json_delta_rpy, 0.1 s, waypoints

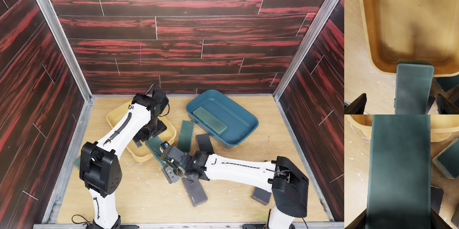R 230 65 106, 42 30 -86, 59 -80 1, 69. L 336 169 172, 12 13 -98, 62 -79 -3, 92. Camera -123 70 896, 63 0 -78, -1 -100 0

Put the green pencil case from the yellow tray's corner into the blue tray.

{"right": {"position": {"x": -9.7, "y": -35.6, "z": 31.5}, "rotation": {"roll": 1.6, "pitch": -0.8, "yaw": 0.1}, "grip": 0.59}, "left": {"position": {"x": -30.1, "y": 59.0, "z": -6.4}, "rotation": {"roll": 3.9, "pitch": -1.7, "yaw": 1.1}}}
